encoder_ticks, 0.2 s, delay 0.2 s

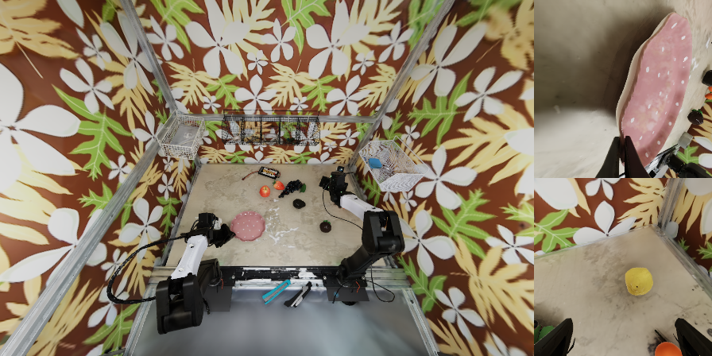R joints 3 96 57 5 18 14, 472 -328 140, 80 -28 -53, -35 -94 -4, 96. L joints 10 56 23 -40 36 -31, 183 235 50, 32 -54 -78, 46 -63 63, 3. Camera -114 60 885, 63 0 -77, 0 -100 0
2084,3136,2701,2106,2254,2211,96,2161,2682,2306,1595,2463,1693,3

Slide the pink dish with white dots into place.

2087,3203,2826,1896,2314,2297,96,1885,2918,2451,1830,2460,1546,0
